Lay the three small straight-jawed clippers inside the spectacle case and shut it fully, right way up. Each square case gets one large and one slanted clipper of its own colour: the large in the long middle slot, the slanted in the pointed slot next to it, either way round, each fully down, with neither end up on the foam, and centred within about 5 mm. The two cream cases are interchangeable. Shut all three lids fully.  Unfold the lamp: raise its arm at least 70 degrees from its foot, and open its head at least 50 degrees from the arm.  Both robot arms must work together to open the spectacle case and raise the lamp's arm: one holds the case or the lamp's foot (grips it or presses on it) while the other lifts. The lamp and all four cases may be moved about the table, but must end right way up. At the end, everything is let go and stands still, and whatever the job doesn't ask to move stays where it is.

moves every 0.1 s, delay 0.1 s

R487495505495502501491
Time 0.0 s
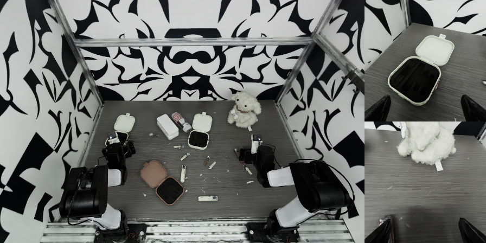C552 R589713375505550586600493498087 L423704374475541587595495530090

R474490509490503502491
R474487511491504503494
R473489511489507503486
R475501507483510503486
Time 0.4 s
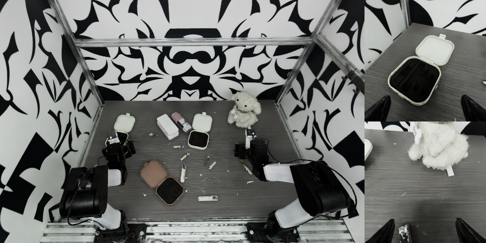C552 R580709380504555583600495499074 L423704374475541587595495530090

R472506506481509503493
R470508506480510503487
R472513503478511502487
R473513502479511501493
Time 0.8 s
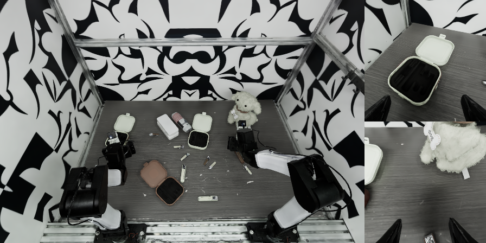C552 R566707387505569572600499493055 L423704374475541587595495530090

R472510502479511501486
R472509501478511501486
R473508501479510501493
R473508500479510501487
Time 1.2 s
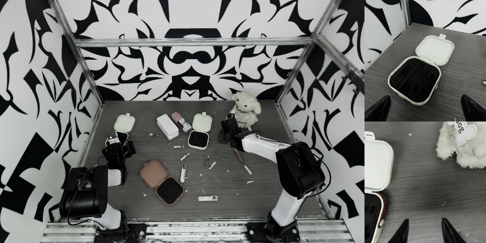C552 R554707392507580560599502486039 L423704374475541587595495530090

R475510496479509500487
R476509495480508500492
R481509492483506500500
R486510490485505500490
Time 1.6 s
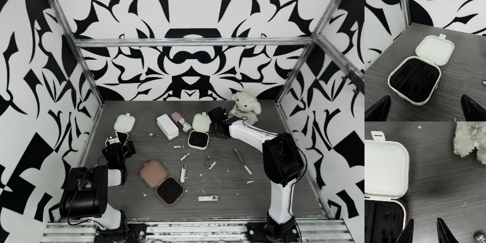C552 R546708396508587549598502481029 L423704374475541587595495530090

R489512490486504500490
R490511492488504500495
R490510492490503499500
R491509492491502499500
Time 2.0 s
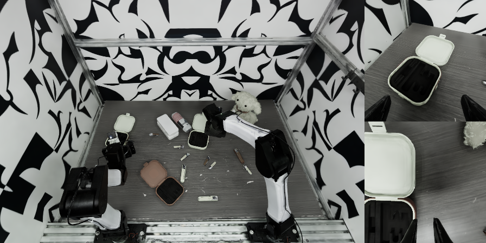C552 R543710396509591540597501477020 L423704374475541587595495530090

R491507493492502499500
R491507495493502499500
R491507495493502499500
R493507494494502499500
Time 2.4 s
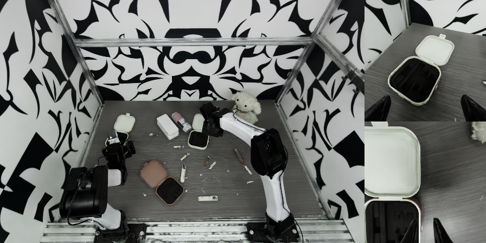C552 R540711396509593536597501475020 L423704374475541587595495530090

R496506493495501499500
R499505492496501499500
R499504493496500499500
R499504494497500499500
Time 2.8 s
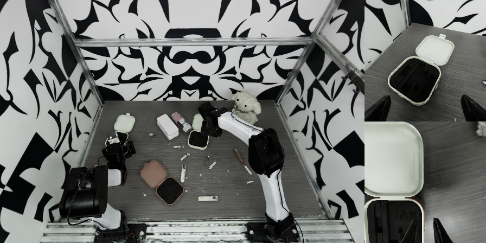C552 R539711396509594534597500475020 L423704374475541587595495530090

R499504494497500498500
R499503496
R499502497
hold
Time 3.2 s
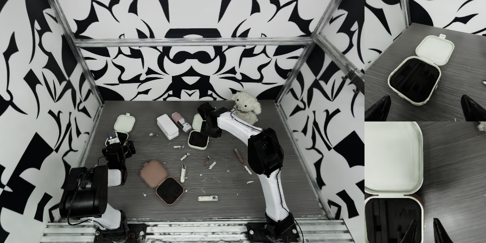C552 R539712395509594532597499475020 L423704374475541587595495530090

hold
hold
R501499502
R501499502
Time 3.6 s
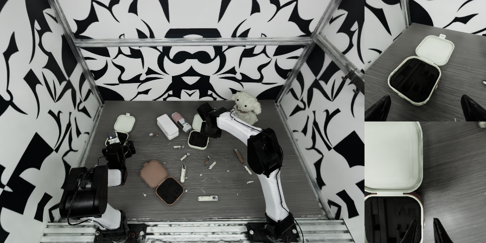C552 R539712394510594532597498475020 L423704374475541587595495530090

hold
hold
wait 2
R498506501
R496510501500501500500
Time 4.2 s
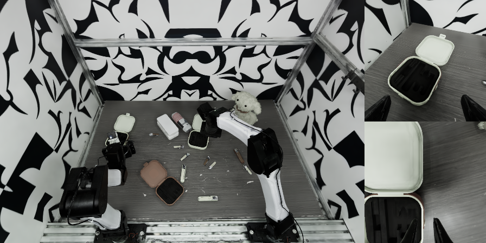C552 R539712394510594532597498475020 L423704374475541587595495530090

R495512500
R495511501
R495509501
R497509501
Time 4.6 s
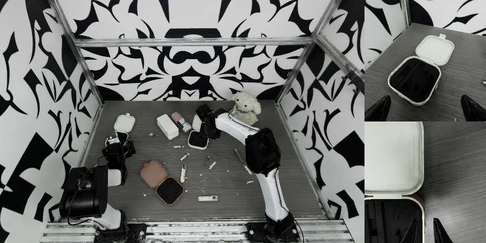C552 R538715395510594532597498474020 L423704374475541587595495530090

R498512499
R499514498
R500515497
R500512497
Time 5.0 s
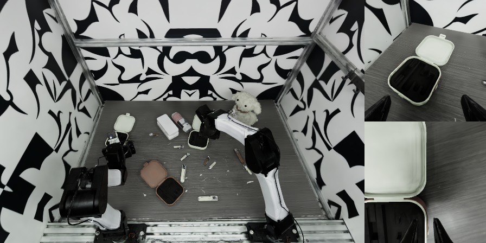C552 R538717395510594532597499474020 L423704374475541587595495530090

R500509497
R499506498
R499505498
R500505498
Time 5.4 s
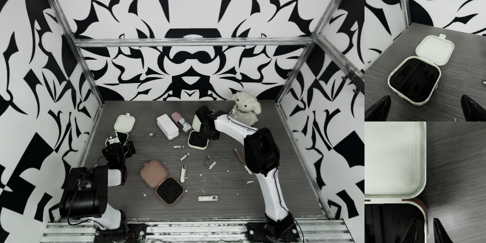C552 R538718395510594532597499474020 L423704374475541587595495530090

R500505497
R500504498
R499502499
hold
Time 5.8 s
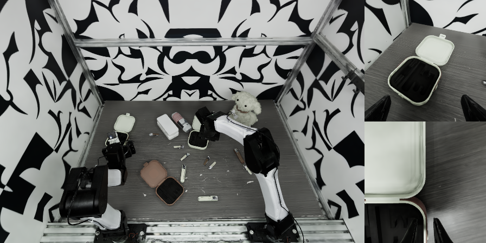C552 R538719394510594532597498474020 L423704374475541587595495530090

hold
hold
hold
R501500500500500500480
R500500500501500500480
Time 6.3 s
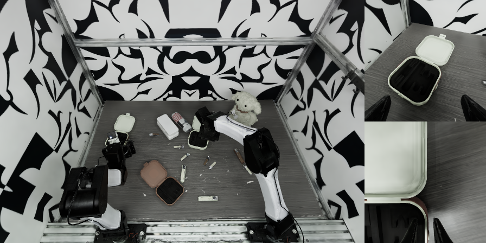C552 R537719394510594532597498474004 L423704374475541587595495530090

R501500500500500500493
hold
hold
hold
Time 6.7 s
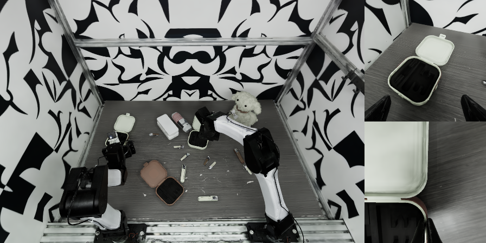C552 R537719394510594532597498474002 L423704374475541587595495530090

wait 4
R500485500
R501470500
R511460497500498500498
R520451496501496501498
R531455492503492502498
R540459489503490503498
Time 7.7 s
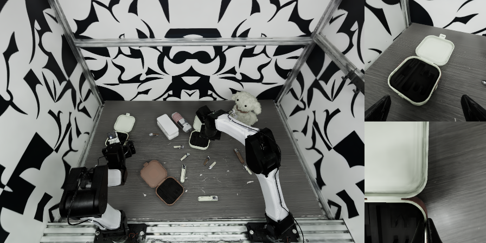C552 R542714391511595529597495477002 L423704374475541587595495530090

R533468493504490503498
R529475497505488504498
R526479498506486504498
R522480497505487504498
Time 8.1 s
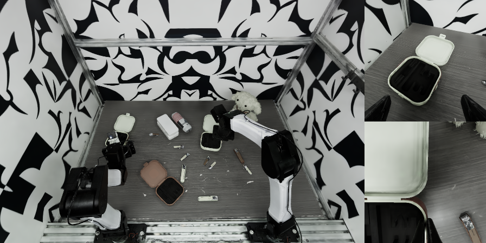C552 R555712385510596528599494485002 L423704374475541587595495530090

R524476499506487505498
R527475501507486505498
R523477499507487505498
R526477498507486504498
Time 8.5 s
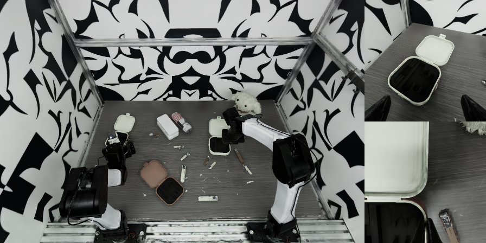C552 R567711381506596527600495494002 L423704374475541587595495530090

R526478498507485504498
R521479499506486504498
R525479499507486504498
R527480498507484504498
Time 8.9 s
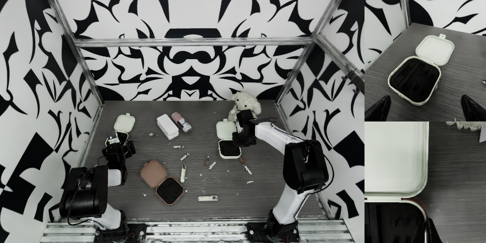C552 R578711377502596528600496505002 L423704374475541587595495530090

R523481497506486504498
R526480497506485504498
R526480497507484504498
R521482496506485504498
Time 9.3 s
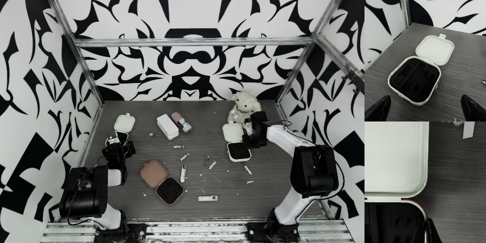C552 R587710374499596528599497514002 L423704374475541587595495530090

R525481495506485503498
R526482494506483503498
R521483494506484503498
R526483492505485503498
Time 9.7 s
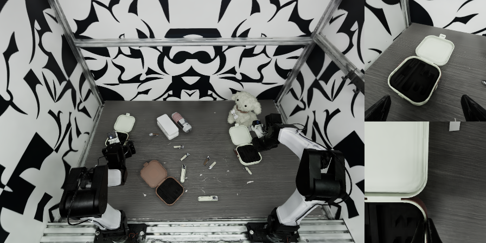C552 R599710371496596529597498523002 L423704374475541587595495530090

R526484490505483503498
R520484491504484503498
R524484489504484503498
R524484488504483503498
